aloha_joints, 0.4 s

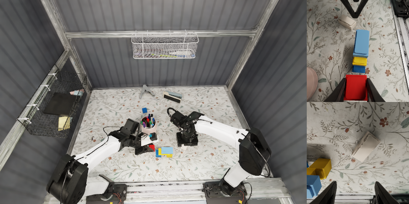R joints 41 94 69 -66 1 40, 209 -117 92, -2 -2 -100, 4 -100 2, 60. L joints -30 75 40 -26 38 46, 195 72 99, 1 -72 -69, -100 -4 3, 31. Camera -128 60 889, 63 -1 -77, -3 -100 -1
[-0.527, 1.301, 0.697, -0.454, 0.663, 0.811, 0.33, 0.716, 1.637, 1.212, -1.160, 0.012, 0.698, 0.65]

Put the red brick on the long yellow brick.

[-0.584, 1.372, 0.686, -0.326, 0.698, 0.797, 0.20, 0.639, 1.665, 1.213, -1.117, 0.015, 0.937, 0.65]
